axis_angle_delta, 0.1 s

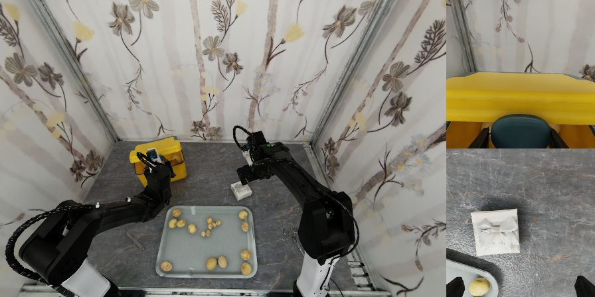R 410 -174 144, 29 7 -95, 35 -93 4, 95. L 450 222 188, 92 36 -14, 37 -93 2, 50. Camera -44 -50 803, 68 0 -73, 1 -100 1

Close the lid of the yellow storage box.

right position: -1.2 0.6 -0.6; rotation: -0.17 0.94 0.31 6.4; gripper: 9.5
left position: -0.5 0.0 -4.3; rotation: 0.24 0.97 -0.07 3.7; gripper: 4.7
